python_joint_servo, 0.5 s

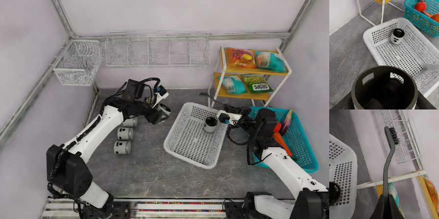R joints 0 65 36 20 -28 -70, 375 -228 262, 88 46 -14, 31 -31 90, 8. L joints -24 90 83 -40 28 20, 354 65 251, 34 -68 -65, -85 -52 10, 65. Camera -120 39 852, 63 2 -78, 1 -100 -2
right.servo_j([0.001, 1.142, 0.628, 0.348, -0.483, -1.218])
right.gripper.move(0.008)
left.servo_j([-0.417, 1.563, 1.442, -0.699, 0.490, 0.352])
left.gripper.move(0.065)

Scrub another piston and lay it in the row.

right.servo_j([0.302, 1.087, 0.469, 0.461, -0.182, -1.205])
right.gripper.move(0.000)
left.servo_j([-0.339, 1.437, 1.203, -0.243, 0.527, 0.110])
left.gripper.move(0.050)
